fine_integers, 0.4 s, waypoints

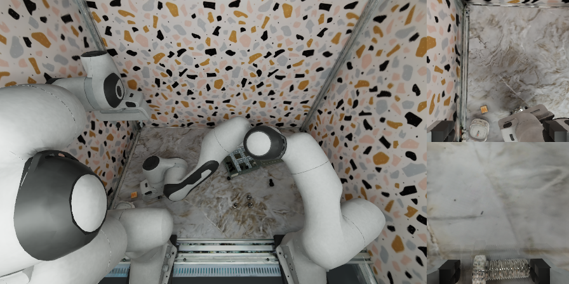R 250 301 24, -2 -1 -100, -39 92 -1, 63. L 390 406 383, -1 0 -100, 3 -100 0, 78. Camera -131 68 894, 65 -1 -76, 0 -100 1
25012,30075,2372,6270,-30576,173,6325,38952,40597,38251,31368,500,-80,7792

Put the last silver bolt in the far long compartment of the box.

25247,30760,1438,6409,-30747,-27,6375,38958,40665,38245,31387,451,-39,7800
